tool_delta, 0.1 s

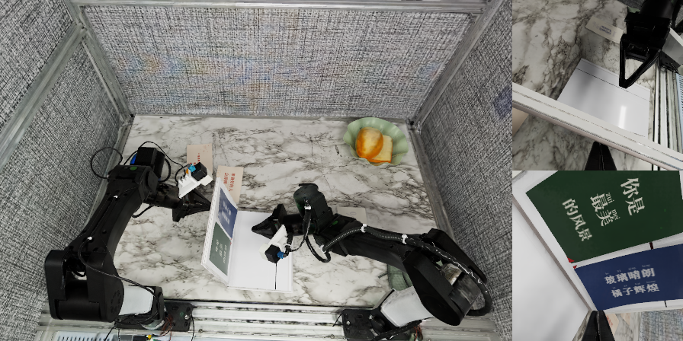R 1 796 343, -89 44 9, -36 -82 44, 0. L -127 734 379, 82 57 5, 25 -28 -93, 0. Camera 933, 0 83 56, 100 0 0

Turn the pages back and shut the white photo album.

R515525495492505494500 L519502522504502501500
